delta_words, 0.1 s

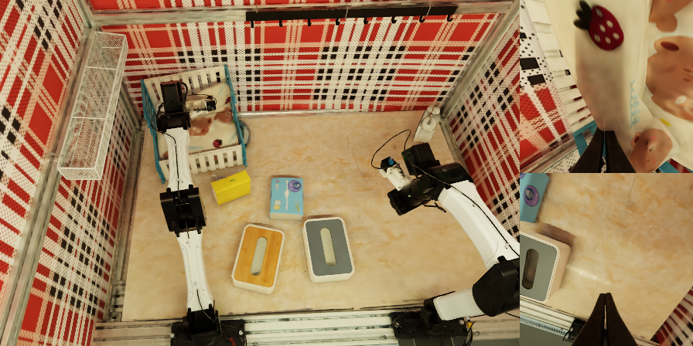R 383 940 459, -11 97 21, 89 0 46, 0. L -263 930 810, -17 60 78, 11 80 -59, 0. Camera 1107, 0 86 51, 100 0 0

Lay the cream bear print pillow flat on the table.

R right 0 tipaway 0 L right 1 up 2 near 1 tipaway 0
